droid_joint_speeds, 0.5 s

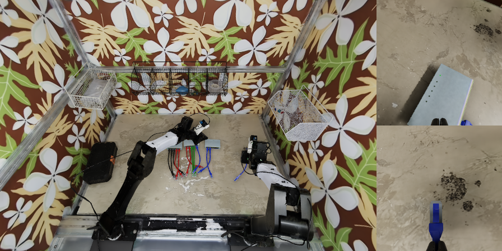R joints -8 83 42 -6 0 -1, 372 -351 97, 67 -8 -74, -12 -99 0, 6. L joints -32 147 119 -10 34 11, 497 -123 78, 22 -82 -52, -91 -37 19, 0. Camera -97 -48 886, 65 4 -76, 4 -100 -2

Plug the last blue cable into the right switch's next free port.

[0.33, -0.21, 0.18, -0.39, 0.21, 0.26, 1.00, 0.00, 0.01, -0.01, 0.02, 0.00, 0.00, 1.00]
